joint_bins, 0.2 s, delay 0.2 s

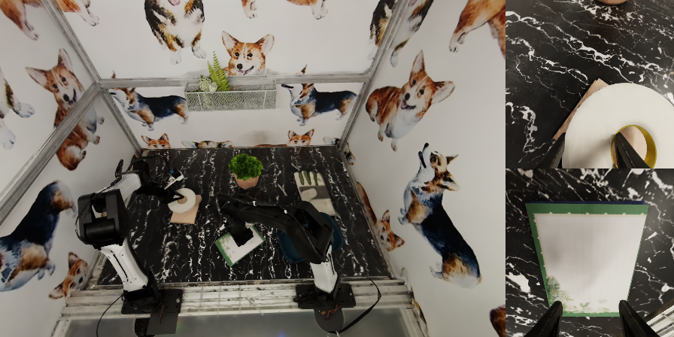R joints 55 112 86 -64 1 112, 202 0 66, 1 -1 -100, -82 -58 0, 56. L joints 11 112 77 -44 41 64, 407 273 76, 27 -61 -74, -86 -50 10, 45. Camera -128 -49 884, 64 -1 -77, -3 -100 -1

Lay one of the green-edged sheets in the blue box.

128 128 128 128 128 128 156 128 128 128 128 128 128 0
